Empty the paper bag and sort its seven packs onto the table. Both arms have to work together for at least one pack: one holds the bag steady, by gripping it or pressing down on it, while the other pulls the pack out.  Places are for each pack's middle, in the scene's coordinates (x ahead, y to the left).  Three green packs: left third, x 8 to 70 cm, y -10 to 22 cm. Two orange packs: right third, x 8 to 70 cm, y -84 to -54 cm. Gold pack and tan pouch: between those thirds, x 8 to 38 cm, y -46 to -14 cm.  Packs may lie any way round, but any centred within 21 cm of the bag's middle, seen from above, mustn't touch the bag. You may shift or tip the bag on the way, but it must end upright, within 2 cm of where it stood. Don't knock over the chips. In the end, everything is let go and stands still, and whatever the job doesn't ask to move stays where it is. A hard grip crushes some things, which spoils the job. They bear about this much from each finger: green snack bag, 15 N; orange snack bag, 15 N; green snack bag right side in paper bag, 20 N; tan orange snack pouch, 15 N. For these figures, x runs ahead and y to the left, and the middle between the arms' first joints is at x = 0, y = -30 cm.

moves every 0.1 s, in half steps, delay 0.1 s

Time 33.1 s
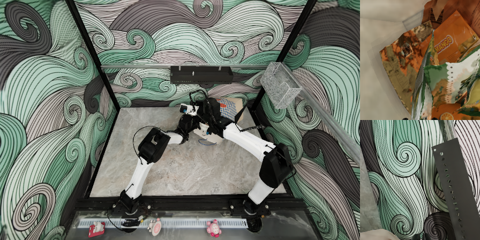C549 R516636403455522586525410536004 L546671412580496560503600503017

L500454483510506493500
L501454484510504493500
L502456489510504493500
L501460494509502491500
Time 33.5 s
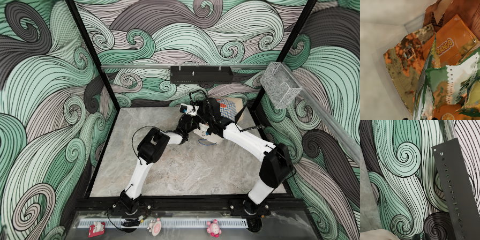C549 R516636403455522586525410536004 L546670410581496559503600503017

L500464497509500491500
L500468497507500492500
L499470498507500492500
L498474501506498495500
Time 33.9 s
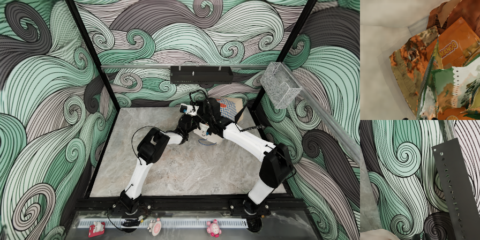C549 R516636403455522586525410536004 L547669409582494558504600505017

L497480502505498496500
L497488502
L498492504
L498494504
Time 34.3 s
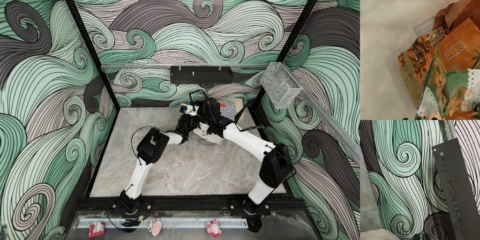C549 R516636403455522586525410536004 L547666409582492557505600506017

L498494504
L498496504
L498496504
L500496503
L500496503
L500496503
L500496503
L500496503
L500496503
L500496503500500500505
L500496503500500500505
hold
L500506500
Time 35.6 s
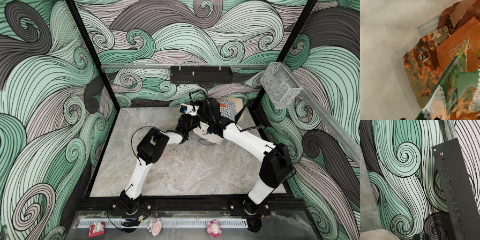C549 R516636403455522586525410536004 L547665409581490557506600508022

L500512500
L500512500
L500510500498500501492
L500510500498500501492
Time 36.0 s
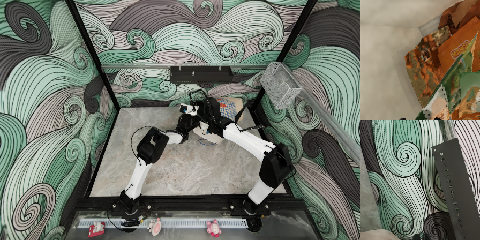C549 R516636403455522586525410536004 L547664409581490557506599508021

L500510500498500501493
L500510500
L500510500
L500510500
